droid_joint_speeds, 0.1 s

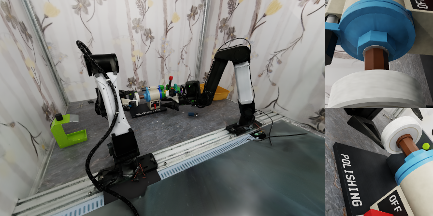R joints 43 110 30 69 -12 -41, 299 29 87, 55 81 -20, 72 -34 61, 33. L joints 6 119 44 63 69 94, 407 185 99, 41 -91 -9, -14 3 -99, 75. Camera -328 326 430, 80 -37 -48, -42 -91 0

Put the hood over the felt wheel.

[0.00, 0.00, 0.00, 0.00, 0.00, 0.00, 0.64, 0.02, 0.00, 0.00, -0.02, 0.01, 0.03, 0.20]
